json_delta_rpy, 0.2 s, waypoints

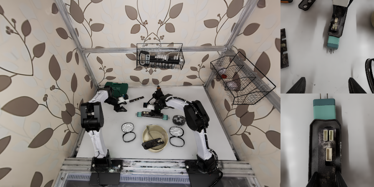R 378 -8 43, 6 43 -90, 99 -14 0, 25. L 395 207 118, 7 -68 -73, -99 -11 1, 65. Camera -145 48 887, 66 4 -75, 1 -100 -4

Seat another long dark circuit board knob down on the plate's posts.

{"right": {"position": {"x": -0.1, "y": 0.0, "z": 0.0}, "rotation": {"roll": 0.0, "pitch": 0.0, "yaw": -0.5}, "grip": 0.43}, "left": {"rotation": {"roll": 0.0, "pitch": -0.1, "yaw": -0.1}, "grip": 0.71}}
